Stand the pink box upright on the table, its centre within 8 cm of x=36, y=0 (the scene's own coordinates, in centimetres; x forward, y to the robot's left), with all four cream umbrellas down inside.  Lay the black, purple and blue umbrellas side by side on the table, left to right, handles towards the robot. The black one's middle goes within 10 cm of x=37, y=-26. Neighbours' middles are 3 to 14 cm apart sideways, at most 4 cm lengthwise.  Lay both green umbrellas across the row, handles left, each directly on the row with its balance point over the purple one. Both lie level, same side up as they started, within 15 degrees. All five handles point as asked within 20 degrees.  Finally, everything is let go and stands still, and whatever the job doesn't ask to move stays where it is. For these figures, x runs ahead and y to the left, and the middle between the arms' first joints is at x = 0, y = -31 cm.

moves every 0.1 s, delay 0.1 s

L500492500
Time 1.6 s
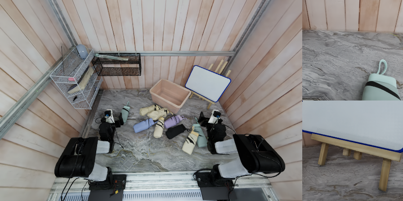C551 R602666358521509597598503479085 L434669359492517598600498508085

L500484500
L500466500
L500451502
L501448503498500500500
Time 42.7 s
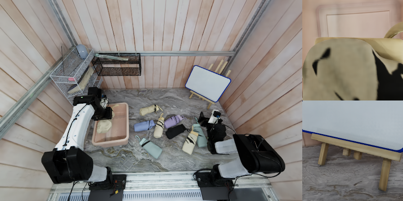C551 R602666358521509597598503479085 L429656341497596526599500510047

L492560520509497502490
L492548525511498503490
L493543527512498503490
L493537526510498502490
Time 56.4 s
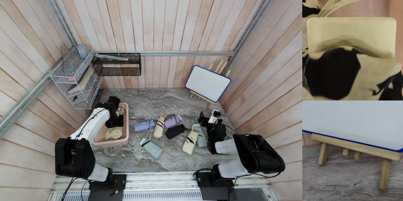C551 R602666358521509597598503479085 L444675337496599514599502511046

L496531522513498501490
L496528520512498501490
L496520518511498501490
L495514515510498501490
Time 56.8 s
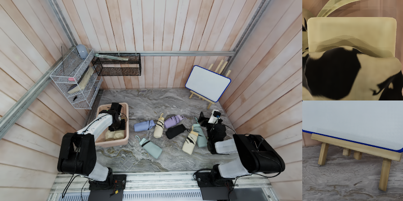C551 R602666358521509597598503479085 L444688339497598519599501512046

L495504514509498501490
L495499512508498501490
L495498509506498501490
L495498506504498501490
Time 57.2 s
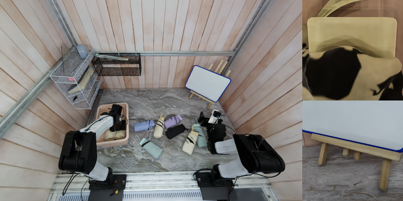C551 R602666358521509597598503479085 L444691341497597523599500512046

L495497505504499501490
L495497504504499501490
L495497503504499501490
L497496502503499501490
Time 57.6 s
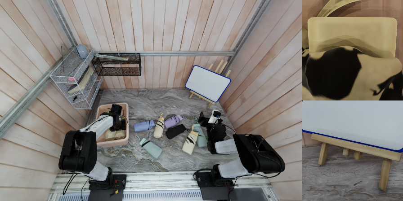C551 R602666358521509597598503479085 L444691342497597524599500513046

L497496501
L498495501
L499496501
L500496501
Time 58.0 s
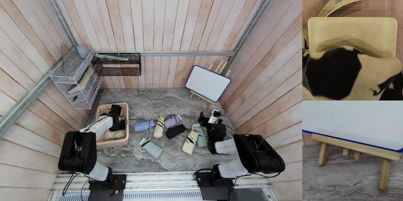C551 R602666358521509597598503479085 L443691342496597525599501514046

L501497501
L501498501
hold
hold
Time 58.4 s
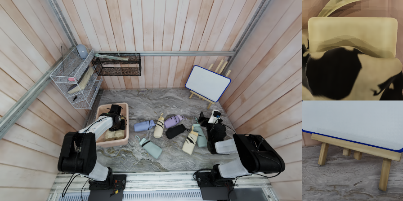C551 R602666358521509597598503479085 L443691343495596526599501514046

L501499500500500500521
L501499500500500500521
L501499500500500500518
hold
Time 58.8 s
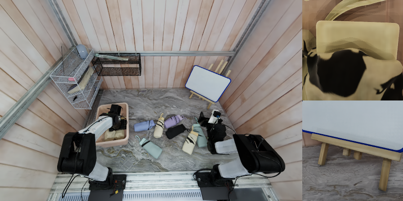C551 R602666358521509597598503479085 L443690343495596527599501514065

L501502499
L501502499
L500502499
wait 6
L500490498
L501478496
L501456492
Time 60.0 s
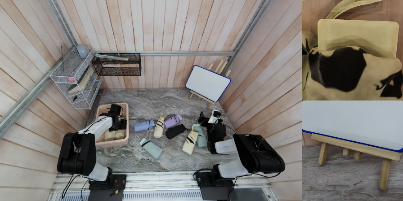C551 R602666358521509597598503479085 L443689343495596526599501514066

L502439488
L503424484
L504420478
L521431476494503500500
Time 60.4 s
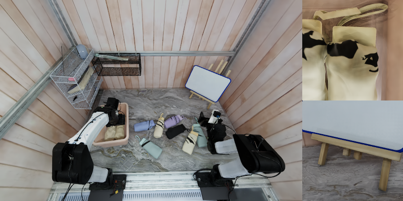C551 R602666358521509597598503479085 L443669343495595530599500515066

L536443475491506500500
L557468480488509500500
L566490486486510501500
L570510491485509501500
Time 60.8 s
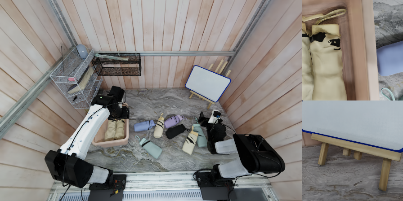C551 R602666358521509597598503479085 L458649341499595530600499504066

L571515496487508501500
L570514499490508500500
L572512502491509499500
L572514502492509498500
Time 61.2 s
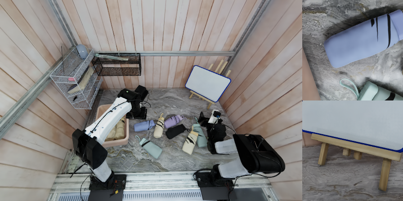C551 R602666358521509597598503479085 L483653342501598519600501490066

L573516502491509497500
L563516499491508498500
L554514497492507498500
L535510494493505499500
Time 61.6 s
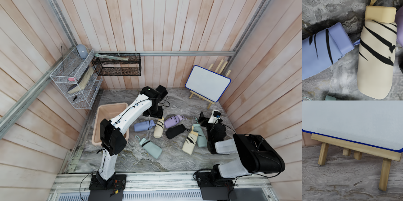C551 R602666358521509597598503479085 L507657346505599514598498479066

L522507492493504499500
L510504492494502500500
L504503492495501500500
L502504492495501501500
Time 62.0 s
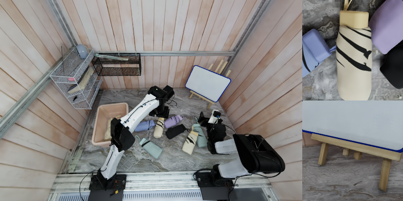C551 R602666358521509597598503479085 L514658346506599512597497476066

L501505493496501501500
L502505494496501500500
L502506494497501500500
L502506494497501500500
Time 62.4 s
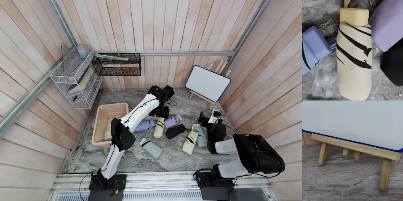C551 R602666358521509597598503479085 L514658346506599510597497475066

L501505496
L501503498
L500502500
hold
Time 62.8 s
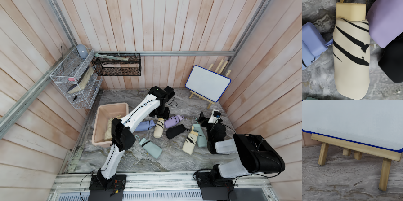C551 R602666358521509597598503479085 L514659344506599508597496475066

hold
hold
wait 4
L501512499498500502506
L503525498497500504506
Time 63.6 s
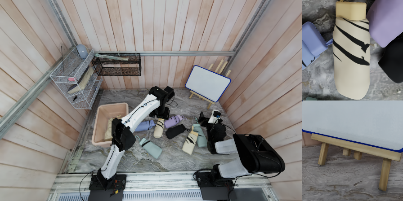C551 R602666358521509597598503479085 L514659344506600507597496475067

L505545496495500505500
L508559497495500506500
L508561500497500503500
L509558504
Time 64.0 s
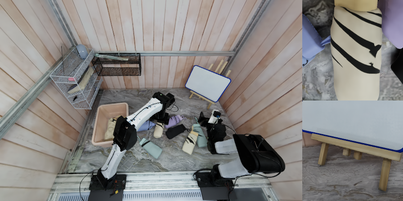C551 R602666358521509597598503479085 L514674341498600499596502474071

L508547507503499498500
L510538510505499496500
L511527511505499495500
L509521509505499496500
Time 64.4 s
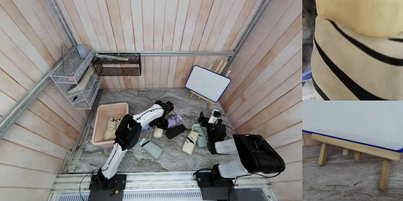C551 R602666358521509597598503479085 L514691340496600496596503474071

L508511507504499497500
L506504506503499498500
L505500504502499498500
L504499503
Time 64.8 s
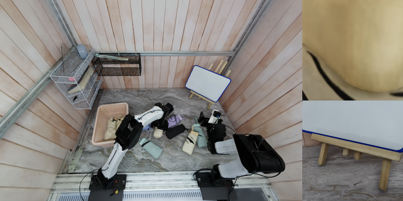C551 R602666358521509597598503479085 L515695342498600499596502474071

L503499502
L502499502
L502499502
L502499501
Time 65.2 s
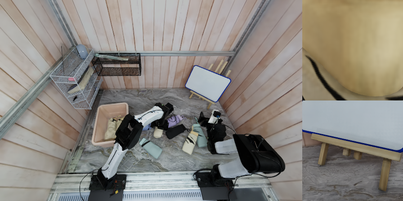C551 R602666358521509597598503479085 L515696342498600499597501474071

L502499501
L502499501
L501499501
L501498501
